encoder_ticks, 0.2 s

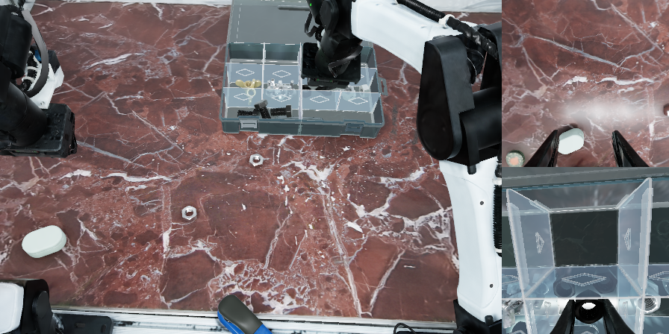R joints 23 134 112 -52 2 24, 482 -110 42, 26 7 -96, -1 -100 -8, 23. L joints 1 69 56 -61 1 1, 247 305 143, 28 0 -96, 0 -100 0, 49. Camera -124 -5 708, 53 3 -85, 5 -100 0
2311,3572,3320,1458,2070,2316,23,2065,2834,2691,1359,2054,2054,49

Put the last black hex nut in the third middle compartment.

2312,3573,3317,1468,2052,2309,12,2065,2834,2691,1359,2054,2054,50
